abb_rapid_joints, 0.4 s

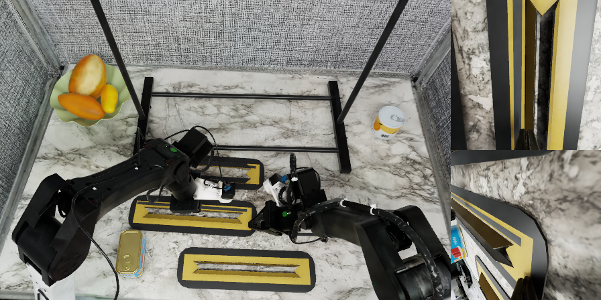R joints 19 97 35 -3 -43 31, 251 -100 14, 7 73 -68, -1 -68 -74, 0. L joints -37 114 81 -50 12 55, 292 44 38, -4 -22 -98, -100 5 3, 0. Camera -42 -30 893, 50 0 -87, 1 -100 0
T_ROB_R: MoveAbsJ [19.0,96.9,35.1,-2.9,-43.0,31.5], vmax, fine, tool0;
T_ROB_R: g_MoveTo 0.0;
T_ROB_L: MoveAbsJ [-36.6,114.4,80.7,-50.4,12.0,54.8], vmax, fine, tool0;
T_ROB_L: g_MoveTo 0.0;

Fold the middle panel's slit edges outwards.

T_ROB_R: MoveAbsJ [19.7,98.4,34.2,-5.8,-38.1,31.9], vmax, fine, tool0;
T_ROB_L: MoveAbsJ [-39.0,110.9,75.7,-36.8,24.3,49.4], vmax, fine, tool0;
